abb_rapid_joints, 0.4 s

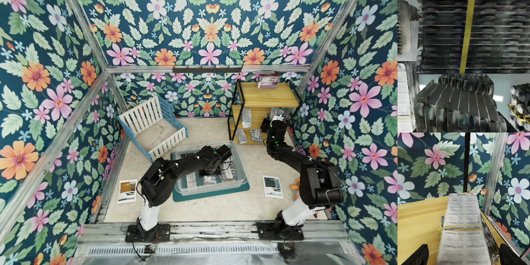R joints 3 95 56 28 25 5, 498 -352 228, 91 -38 -17, -38 -92 1, 74. L joints -52 111 86 -58 -11 -60, 267 20 70, 21 4 -98, 15 -99 -1, 61. Camera -120 73 885, 63 -1 -77, -1 -100 0
T_ROB_R: MoveAbsJ [2.7,94.9,55.9,28.3,24.7,5.0], vmax, fine, tool0;
T_ROB_R: g_MoveTo 73.7;
T_ROB_L: MoveAbsJ [-52.3,111.3,85.7,-58.1,-11.2,-59.8], vmax, fine, tool0;
T_ROB_L: g_MoveTo 61.1;

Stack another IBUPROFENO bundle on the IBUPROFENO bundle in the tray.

T_ROB_R: MoveAbsJ [1.7,97.3,57.6,30.3,23.3,4.7], vmax, fine, tool0;
T_ROB_R: g_MoveTo 61.2;
T_ROB_L: MoveAbsJ [-52.4,111.3,85.5,-57.4,-11.2,-60.0], vmax, fine, tool0;
T_ROB_L: g_MoveTo 44.9;
